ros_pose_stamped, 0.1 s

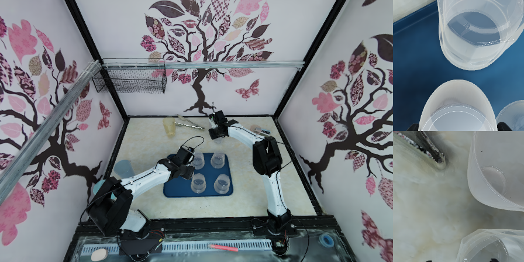R 518 -70 80, 52 16 -84, 36 -93 5, 40. L 272 104 82, 44 -25 -86, -49 -87 0, 57. Camera -132 69 878, 64 -2 -76, -3 -100 1
right_pose: {position: {x: 0.5180, y: -0.0695, z: 0.0798}, orientation: {x: -0.941, y: -0.183, z: -0.284, w: 0.029}}
right_gripper: {position: 0.0396}
left_pose: {position: {x: 0.2723, y: 0.1043, z: 0.0819}, orientation: {x: 0.934, y: -0.243, z: 0.253, w: 0.066}}
left_gripper: {position: 0.0569}

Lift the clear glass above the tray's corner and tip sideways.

right_gripper: {position: 0.0395}
left_pose: {position: {x: 0.2722, y: 0.1041, z: 0.0819}, orientation: {x: 0.934, y: -0.243, z: 0.253, w: 0.067}}
left_gripper: {position: 0.0166}
